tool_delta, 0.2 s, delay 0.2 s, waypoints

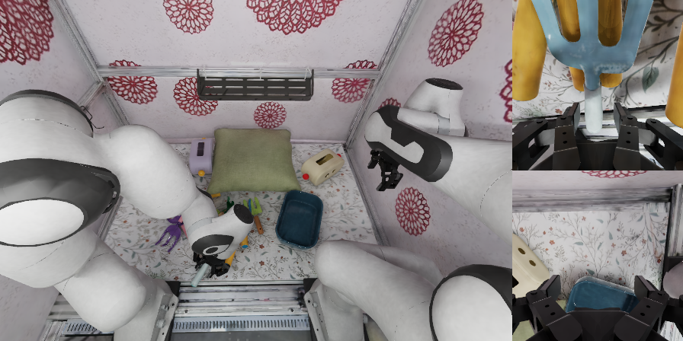R 398 566 434, -1 100 0, -2 0 -100, 85. L -173 833 217, -45 86 -23, 85 33 -42, 40. Camera 868, 1 78 63, 100 -1 0

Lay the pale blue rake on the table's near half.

R500501501 L499497505500499498460
